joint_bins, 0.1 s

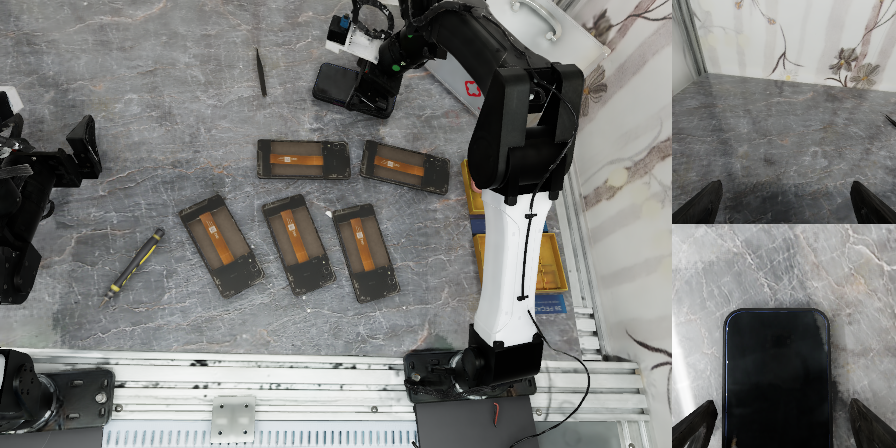R joints 7 140 118 -55 -23 -62, 509 -170 29, 13 41 -90, 95 -31 -1, 93. L joints 1 93 12 68 4 -5, 366 294 98, 97 -7 -23, -5 -99 10, 94. Camera -8 10 707, 34 -17 -93, -6 -99 15

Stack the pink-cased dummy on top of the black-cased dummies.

128 120 122 131 131 142 255 128 128 128 128 128 128 255
